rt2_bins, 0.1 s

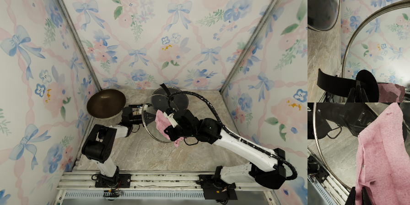R 193 3 264, 35 55 -76, 59 -76 -27, 9. L 326 59 189, 17 -99 -3, 3 -2 100, 6. Camera -118 78 882, 63 -1 -77, 1 -100 1

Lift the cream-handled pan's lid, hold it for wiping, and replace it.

0 129 130 125 128 128 128 255 128 128 128 128 128 128 255
